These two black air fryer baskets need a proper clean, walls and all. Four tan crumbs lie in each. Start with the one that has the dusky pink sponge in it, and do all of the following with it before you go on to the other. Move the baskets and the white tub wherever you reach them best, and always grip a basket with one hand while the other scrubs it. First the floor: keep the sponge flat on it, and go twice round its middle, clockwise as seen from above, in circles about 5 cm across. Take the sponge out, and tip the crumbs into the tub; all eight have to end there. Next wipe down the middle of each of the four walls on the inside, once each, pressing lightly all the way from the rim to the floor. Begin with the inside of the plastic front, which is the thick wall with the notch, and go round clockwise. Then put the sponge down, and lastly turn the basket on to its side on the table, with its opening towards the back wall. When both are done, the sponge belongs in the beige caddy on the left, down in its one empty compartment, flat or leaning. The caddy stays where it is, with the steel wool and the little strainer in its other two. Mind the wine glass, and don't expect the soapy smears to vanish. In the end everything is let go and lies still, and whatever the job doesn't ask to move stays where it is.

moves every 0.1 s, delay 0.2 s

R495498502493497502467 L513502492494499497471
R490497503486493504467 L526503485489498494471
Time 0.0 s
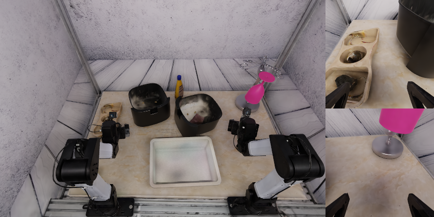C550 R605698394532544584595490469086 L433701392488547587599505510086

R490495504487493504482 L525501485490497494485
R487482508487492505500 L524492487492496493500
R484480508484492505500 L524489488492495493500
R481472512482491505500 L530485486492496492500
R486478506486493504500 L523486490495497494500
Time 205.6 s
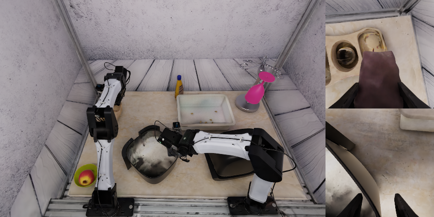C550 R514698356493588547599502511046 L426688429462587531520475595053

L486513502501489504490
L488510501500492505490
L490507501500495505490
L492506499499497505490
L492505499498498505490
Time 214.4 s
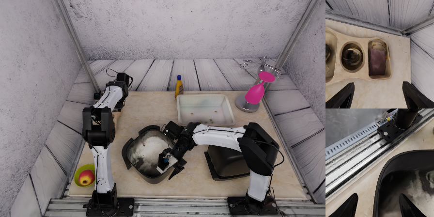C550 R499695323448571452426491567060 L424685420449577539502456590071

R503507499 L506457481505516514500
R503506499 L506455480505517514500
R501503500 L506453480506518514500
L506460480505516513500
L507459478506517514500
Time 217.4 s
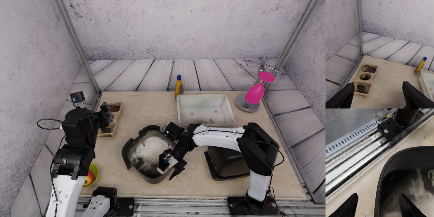C550 R499697323449572453427492567060 L436624359486521597598487517071

L511485484507509508500
L510485486508508507500
L509485487508507506500
L508484489507506506500
L507485490507506505500
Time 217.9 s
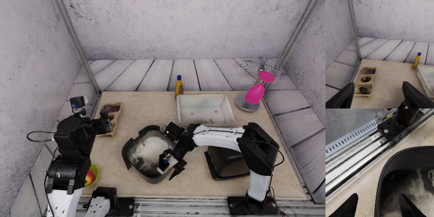C550 R499697323449572453427492567060 L438622353492517598599495509071

L506485490507505505500
L506482488509505504500
L506481489509505504500
L505483491508504503500
L504485494507503502500
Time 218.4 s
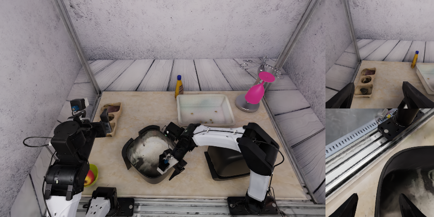C550 R499697323449572453427492567060 L439621351495515599600498506071

L505485495507503502500
L504485495507503502500
L504485495507503502500
L504485495507502501500
L502487497506501501500
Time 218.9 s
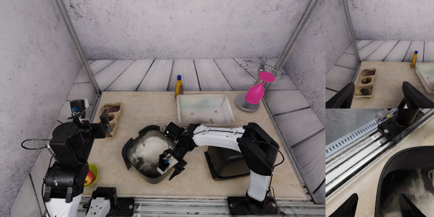C550 R499697323449572453427492567060 L439620350496514599600500504071

L501491499504501500500
L500495500
L501498501
hold
hold
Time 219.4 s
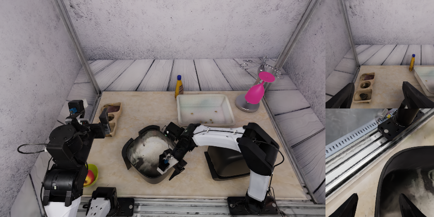C550 R499697323449572453427492567060 L440617349498509600600500502071

hold
hold
R500500500500500500460
R500500500500500500460
R500500500500500500466
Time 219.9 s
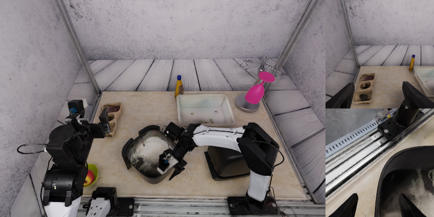C550 R499697323449572453427492567051 L440617349498509600600500502071

R500499500500500500487
R500499500500500500494
hold
hold
hold
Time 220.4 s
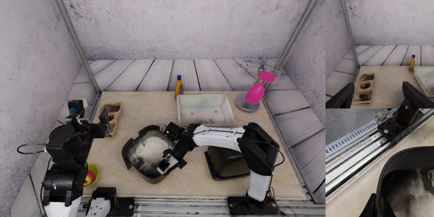C550 R499696323448572453427491567007 L440617349498509600600500502071

R500500500500500500494
R500499500499500499494
R492492498495505495500
R483485497491511491500
R471476495487516488500
R462472491484519486497
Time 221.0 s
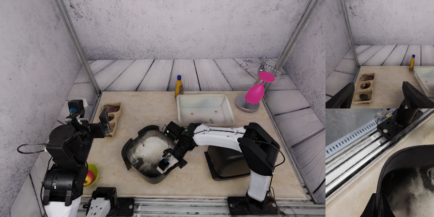C550 R499695324449572454428494570005 L440617349498509600600500502071

R458470494482520486497
R457471496481521487497
R459472499481521488497
R460472500480521489497
R461472501479521489497
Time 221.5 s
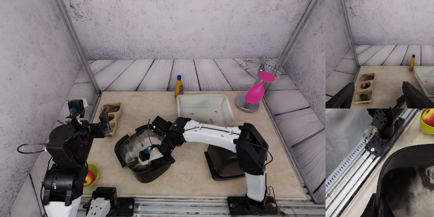C550 R483682323449572453447517583004 L440617349498509600600500502071

R463471501478520490497
R466471501478520491497
R468470500477520493497
R470469500477519494497
R471467499477519496497
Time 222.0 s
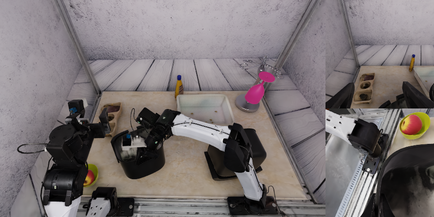C550 R471673326445569453470536588004 L440617349498509600600500502071

R473467500477518498497
R476465500478518500497
R478463501478518503497
R479462502479518505497
R486460502478516507497
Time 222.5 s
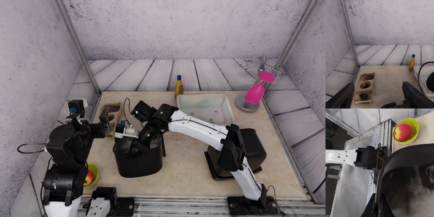C550 R464664328437561452498561580004 L440617349498509600600500502071

R494457500477514508497
R503456498475511508497
R508456497474508510497
R512459499474504511497
R514461502474501513497
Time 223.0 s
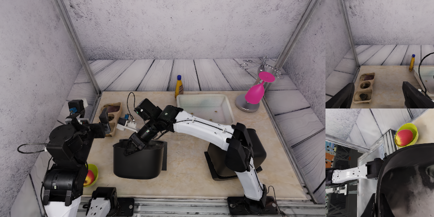C550 R464658329428549450513580559004 L440617349498509600600500502071

R513465510475500514497
R513467514477498515497
R511471520478497516497
R509473523480496517497
R505470516488495516497
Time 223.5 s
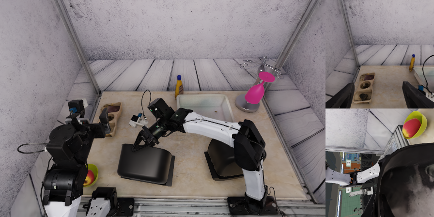C550 R471659334423528443516596525004 L440617349498509600600500502071

R502473512492494516497
R501474510495493516497
R503476508496493515497
R504477505497492514497
R504478503499492513497
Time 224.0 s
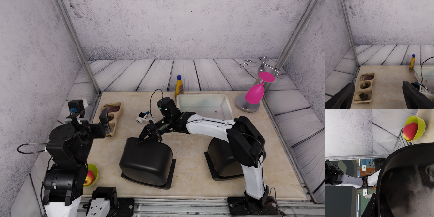C550 R472662343419515444513599508004 L440617349498509600600500502071

R504477503500493512497
R504477502501493511497
R504480501502494510497
R504483500503495508497
R503486499503495507497
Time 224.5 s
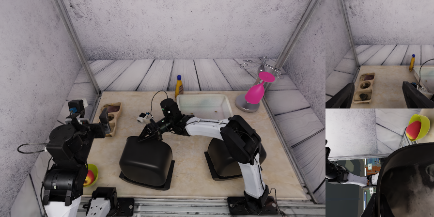C550 R472663345419507441508600501004 L440617349498509600600500502071

R502487499503496507497
R502488499503496507497
R502487499503496507540
R502487500503496506540
R500489501504498506540
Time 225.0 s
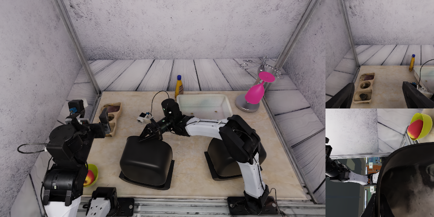C550 R473663345420506440507600500010 L440617349498509600600500502071

R499491503505500506540
R498492504505501505537
R498494504504501504518
R498496503503501503500
R498498502502501502500
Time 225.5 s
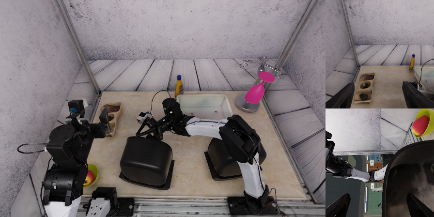C550 R474660345422504437504600501085 L440617349498509600600500502071

hold
R499502501
R499502501
R499502501
R499502501
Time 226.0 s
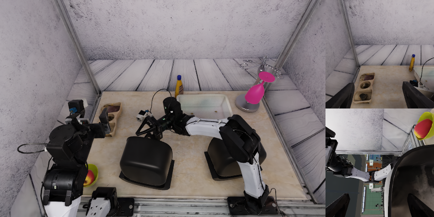C550 R474659345422503438502600503085 L440617349498509600600500502071

R499502500
R499502500
R499502500
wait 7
R506501507500501500500
R512501514500503500500
R519500522500506500500
R524500527500508500500
R527498526500508500500
R528492523500507500500
R521487512501504501500
R520465511503502502500
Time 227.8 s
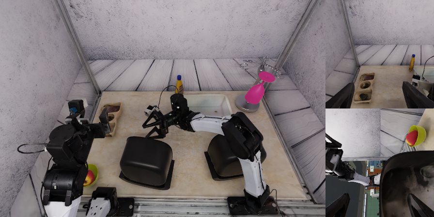C550 R481662358415504447504600500085 L440617349498509600600500502071

R521446512503500503500
R517449507504499503500
R513460499504498504500
R510479492503498502500
R507490491501497501500
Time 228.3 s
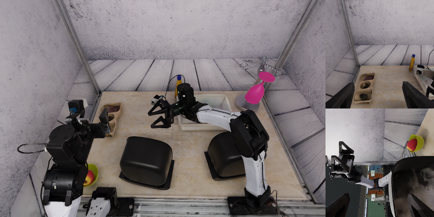C550 R486651366412504452503600502085 L440617349498509600600500502071

R505491491501497501500
R505489491502497502500
R504488493503498502500
R504488494503499502500
R502492496
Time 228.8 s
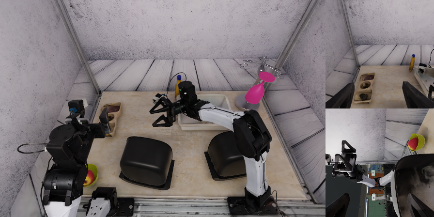C550 R487651365413504451504600500085 L440617349498509600600500502071

R501496498
hold
R499502501
R499502501
R499502501
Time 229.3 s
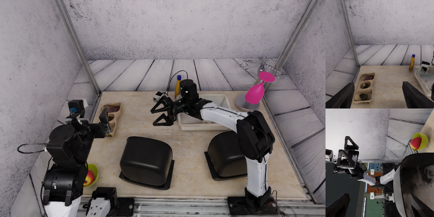C550 R488648364413504450502600503085 L440617349498509600600500502071

R499502501
R499502501
R499502501
R499502501
R499502501
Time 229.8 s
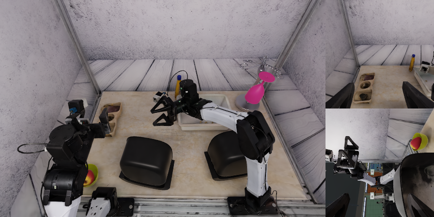C550 R488648364413504450502600503085 L440617349498509600600500502071

R499502501
R499502501
R499502501
R499502501
R499502501
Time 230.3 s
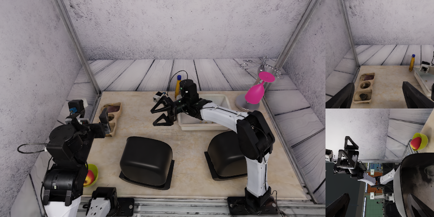C550 R488648364413504450502600503085 L440617349498509600600500502071

R499502501
R499502500
R499502501
done
